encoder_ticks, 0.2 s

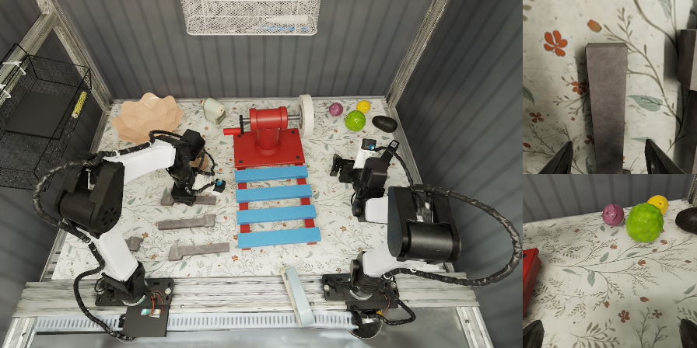R joints -8 84 17 47 -6 5, 369 -329 97, 94 0 -35, -5 -99 -14, 97. L joints -24 102 65 -52 0 72, 284 178 37, 1 0 -100, -99 11 -1, 57. Camera -177 -38 863, 54 -1 -84, -2 -100 -1
1963,3003,2241,2580,1977,2109,97,1778,3212,2786,1462,2051,2868,57

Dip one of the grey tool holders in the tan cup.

1963,3003,2241,2580,1977,2109,97,1785,3221,2754,1503,2052,2863,56
